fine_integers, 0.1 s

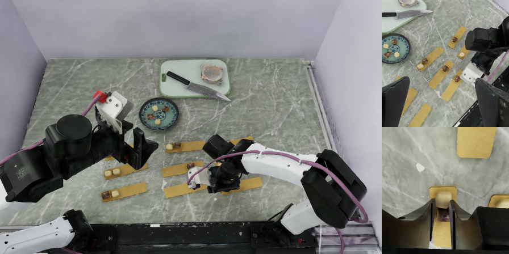R 155 -137 23, -6 22 -97, 98 21 -1, 19. L 167 99 351, 67 -67 -32, -67 -73 14, 88. Camera -179 6 955, 52 -3 -85, -2 -100 3
15546,-13663,2299,-18584,-22872,-2064,1948,16747,9943,35112,20871,-6991,14063,8760

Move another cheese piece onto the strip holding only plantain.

15560,-13660,2286,-18545,-22906,-2064,4078,16749,9944,35110,20861,-6992,14073,8760
